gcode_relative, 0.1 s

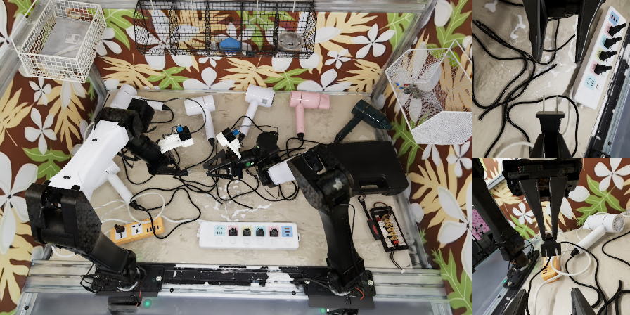R 286 76 152, -34 94 3, 83 32 -45, 41. L 266 166 178, -9 -55 -83, -84 -41 36, 13. Camera -119 -17 898, 52 2 -86, 2 -100 -1

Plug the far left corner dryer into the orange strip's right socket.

T1 G91 G1 X-0.2 Y0.8 Z0.2 A0.0 B0.0 C0.0 S41.6
T2 G91 G1 X0.0 Y0.0 Z0.0 A0.0 B0.1 C-0.2 S0.0
